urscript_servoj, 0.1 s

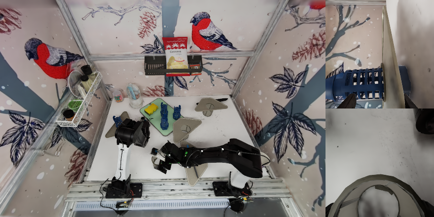R joints 69 99 51 3 -5 -5, 150 110 65, 18 68 -71, 97 -25 0, 89. L joints -17 129 45 70 -74 76, 419 347 51, 53 84 -8, -5 -6 -100, 50. Camera -131 70 880, 65 1 -76, -1 -100 -2
servoj([1.2070, 1.7292, 0.8901, 0.0569, -0.0790, -0.0868]) # right
rq_move(0) # right
servoj([-0.2882, 2.2580, 0.7839, 1.2184, -1.2850, 1.3301]) # left
rq_move(111) # left

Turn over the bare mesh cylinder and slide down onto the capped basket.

servoj([1.2093, 1.7749, 0.8978, 0.1039, -0.0860, -0.0878]) # right
servoj([-0.3776, 2.2071, 0.7236, 1.2494, -1.2884, 1.3305]) # left
rq_move(109) # left
